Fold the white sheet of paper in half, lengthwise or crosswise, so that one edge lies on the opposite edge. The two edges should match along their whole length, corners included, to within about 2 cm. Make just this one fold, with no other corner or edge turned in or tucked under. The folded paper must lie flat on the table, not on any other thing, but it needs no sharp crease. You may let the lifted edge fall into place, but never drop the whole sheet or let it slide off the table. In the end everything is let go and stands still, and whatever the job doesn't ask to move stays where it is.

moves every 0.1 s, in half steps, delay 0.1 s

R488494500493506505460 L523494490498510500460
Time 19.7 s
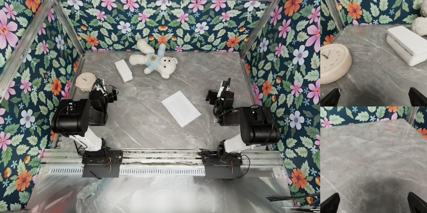C562 R586712386513542590599505484093 L421709391488534593599505511092

R478490501483510509460 L548490483496520501460
R466480505478516514466 L571484473494526501460
R463472508478520515487 L584480469494530503460
R465484499472524514493 L588488466492530503460
R466500489466528515500 L585500463488528504475
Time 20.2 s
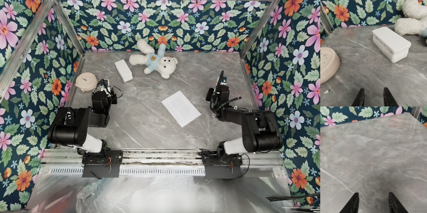C562 R578708388512551585598509481040 L431705387499534594600505499016

R464502487464530514500 L583506461488526504492
R464498487466530513500 L579506462488524504500
R462504488466530513500 L577506462488520504500
R461512484463530512500 L573504463490518503500
R457512482463530512500 L572500465492516503500
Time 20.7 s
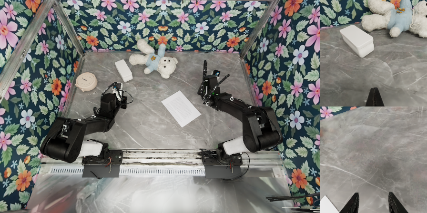C562 R567706389514567573594514469040 L450705380519540590597507477000

R453508485465528511500 L570496469494512501500
R453506485465528511500 L571492473494512501500
R453508485465528509500 L571488477496510499500
R451510483465528509500 L572480481500510498500
R449512482465528509500 L576480480499510496500
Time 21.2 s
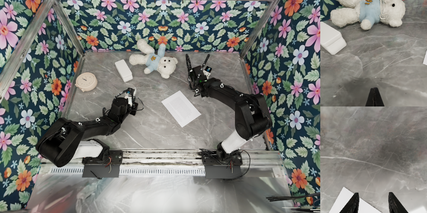C562 R556706390515580558588516456040 L465707372530546584592508463000

R448512480465526511500 L576484480497510496500
R446514480465524511500 L576490482496510499500
R446516478463524512500 L576494482496510499500
R444518478463522512500 L578494480496512499500
R444520476463522512500 L578496480498512498500
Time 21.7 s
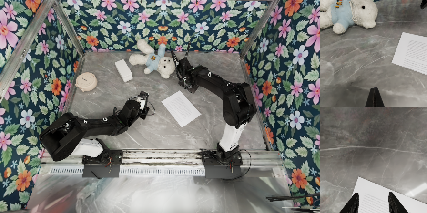C562 R542708391514591540580514441040 L484707365542549577586507449000

R447522474463522512500 L580494480497514496500
R449522473463522512500 L582496481497514496500
R451526473461522512500 L584496481497516496500
R453528473461522512500 L586498479495518495500
R457530472461520510500 L588500478495520495500
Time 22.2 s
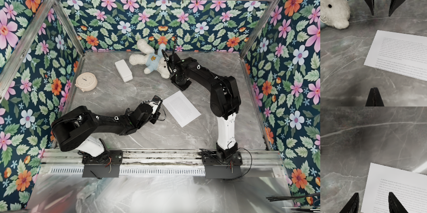C562 R530711392507597522571510430040 L500710359551552568578507437000

R463530469461520510500 L584504477495522495500
R469528470465518509500 L578506480495522495500
R477526469467516507500 L568504483495522493500
R483522470470512505500 L561498487497520492500
R488518476474510502500 L555492490498518490500
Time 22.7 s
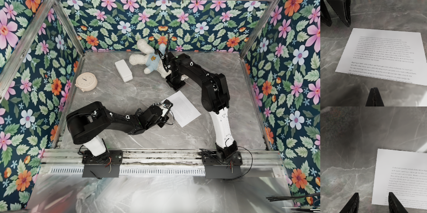C562 R522716392499600505563505422040 L512715354558557558569504428000

R496514476480508499500 L543486493501512492500
R501514478482508499500 L538488496503512491500
R503514479482508499500 L534490497503512493500
R502516484482508501500 L534494499501514494500
R500518484482508501500 L534492499501514494500
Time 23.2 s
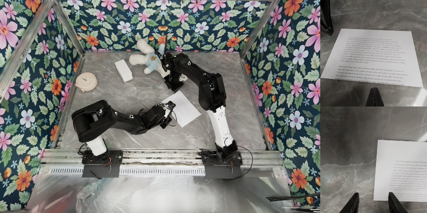C562 R519718390496600498560501420040 L516717352562558553564502423000

R501518482482508499500 L534490499501514492500
R504516485482508499500 L534490499503514491500
R506512487484508498500 L530490499503510493500
R510510486487506496500 L527486502503508493500
R514506484489506496500 L523482505505504493500
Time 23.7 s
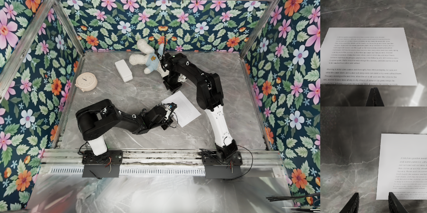C562 R517720390492599493558499419040 L519719351565559548559501419000

R514506484489504494500 L521480507505504491500
R514506484489504494500 L519482507503502493500
R514506486491504493500 L517482507503502493500
R512504488491504495500 L517484505503502493500
R509504493493502497500 L513488506503502495500
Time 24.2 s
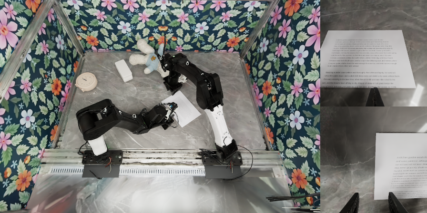C562 R517720389494599490557496418040 L520718351566558548558500419000

R505502495 L509494503
L506496501
L504496501
hold
hold
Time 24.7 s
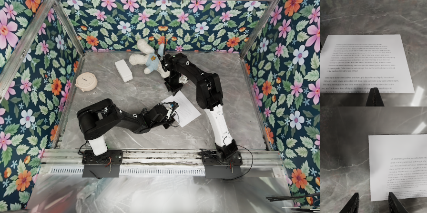C562 R519721388495599488556493418040 L521717352568556548557500418000

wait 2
R499508496 L502506500
R503518491 L506508501
R502526490 L510510500
R503526491 L510510502
R496514501507500503500 L510508502
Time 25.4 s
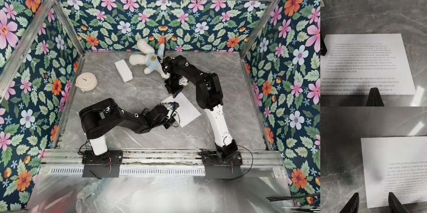C562 R520725386496599485556490418040 L522718352567557547557501418000

R495510505509500503500 L510508500
R495508505507500503500 L510506500
R497506505507500503500 L508506501
R499508504507500503500 L506508501
R498514500 L504508499
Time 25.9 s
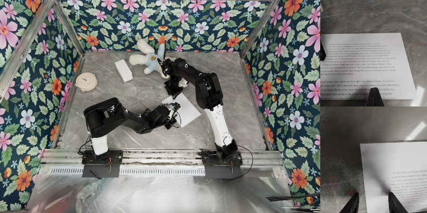C562 R519728386495599487556492418040 L524720352568557547557500418000

R498522500 L504508499
R498530500 L504508499
R500528500502500500460 L502506502
R500528498500500500460
R503528493498500498482
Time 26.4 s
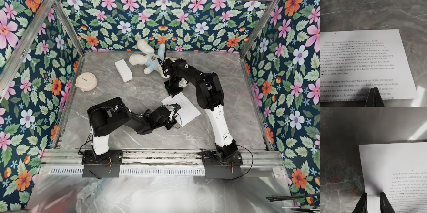C562 R518729388493599490556496417013 L525722352568557547556500417000

R508528487495500495493
R508526487495500495493
R508526487495500495493
R510498488495500495493
R510476486495500495493
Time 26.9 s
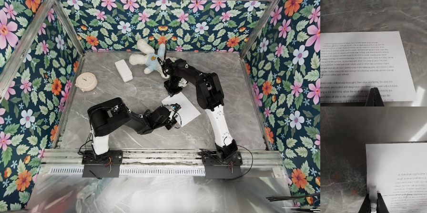C562 R518729388492599491556497417008 L525722352568556547556500417000

R510466486495500495493
R512452484495500495493
R510444486
R507440495
R504436499
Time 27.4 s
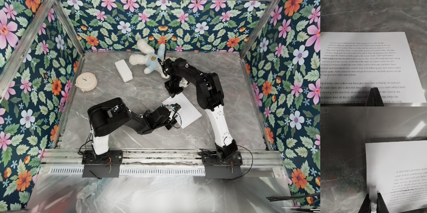C562 R520727385495599486556491418008 L525722352568556548557500418000

R504436501509500503493
R502434502509500503493
R502432502511500504493
R502428500511500504493
R502426502511500504493
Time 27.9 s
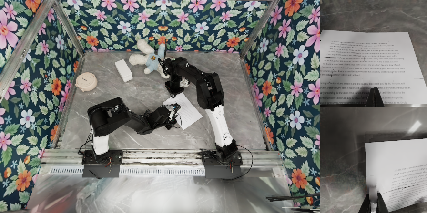C562 R521725384497599484556488418008 L525722352568556548557500418000

R502432500511500504493
R502440502511500504493
R501444504511500504493
R501448504511500504493
R500452502509500503493
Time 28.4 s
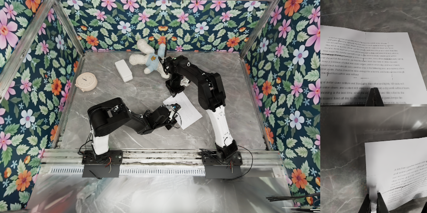C562 R521722383496599485556489418008 L525722352568556548557500418000

R500452502509500503493
R501456504509500503493
R501468504507500503493
R501484504
R499498504
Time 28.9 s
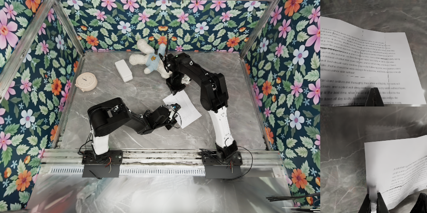C562 R521716383494599488556493417008 L525722352568556548557500418000

R499504504
R499504504
R499504504
R499506504
R499506504
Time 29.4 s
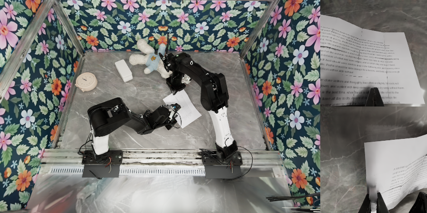C562 R521715384494599489556494417008 L525722352568556548557500418000

R500506502
R500508500
R500508498
R500508498
R500508500
R502506500 L498508498
R502504498 L498516498
R503500495502500502493 L498524498
R503494493505500503493 L496528499
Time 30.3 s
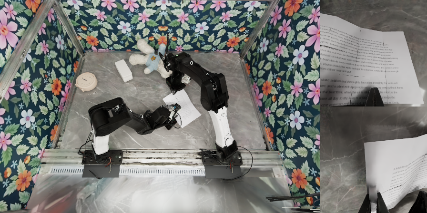C562 R521715384494599489556494417008 L525723352568556548557500418000

R506488489509500505493 L496526499
R508470489513500508493 L496524499
R512444484524500514493 L496514499
R515428479532500521493 L493514497
R523422466540500526493 L491514495
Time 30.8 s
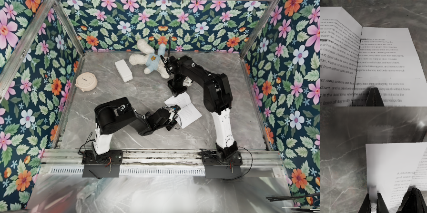C562 R523717380494599489556495417008 L526726353569555548557500418000

R528424461545500532493 L489514496
R519442477538498526493 L489514496
R517454479541498528493 L489514496
R516466473543496532493 L491514495
R518478469534496527493 L491514497
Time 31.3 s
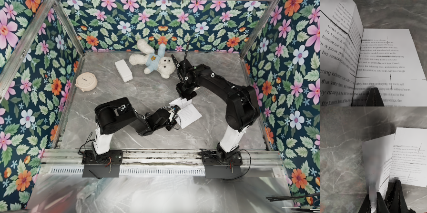C562 R530706371483598509555517418008 L526726352569554548557500418000

R519472469539496530493 L491498497
R516476473545496532493 L491482497
R526496458543496530493 L482478489
R525496462543496532493 L473476482497500505500
R518502473541494528493 L455468468495500507500
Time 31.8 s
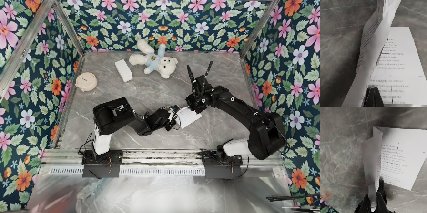C562 R539707357469591528550541423008 L524726351568556548557500418000

R511506480538494525493 L448462463493500509500
R499498492532494521493 L461456472495498505500
R495498497525494516493 L473448480496498503500
R496500501518494513493 L475454484495498507500
R499506496516494510493 L473458484493498509500
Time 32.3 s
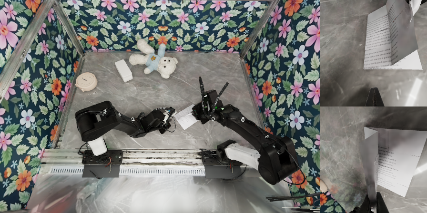C562 R544711350463584540545554429008 L515722345565562545556500417000

R499506494514494510493 L476458488495496507500
R495498497514492510493 L485468492497496505500
R494498501513492508493 L493472497
R492498501513494508493 L500472500
R492502501511494508493 L505464503501498496500
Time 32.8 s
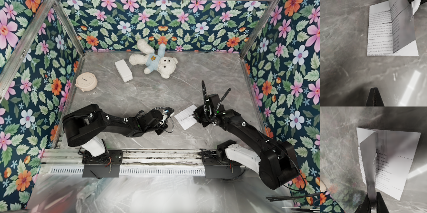C562 R546714348462583541545555430008 L511720342560568542557501418000

R494502499511494508493 L509458505503498493500
R494502501511494508493 L511454506503498491500
R494500501511494508493 L513454508502498490500
R490494503511494508493 L516454510504498489500
R489490508511494508493 L518454509504498487500
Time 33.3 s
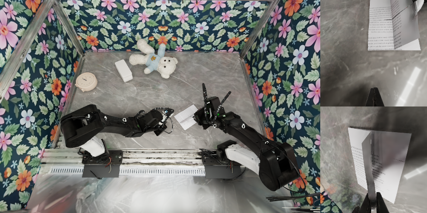C562 R547717346462583541545555430008 L509720341557571541557502418000

R489490508511494508493 L520454511504498487500
R489490506511494508493 L520452511504498487500
R489490506511494506493 L520452511504498487500
R491490505509496507493 L518458509504500489500
R493492507507496505493 L511476506503500493500
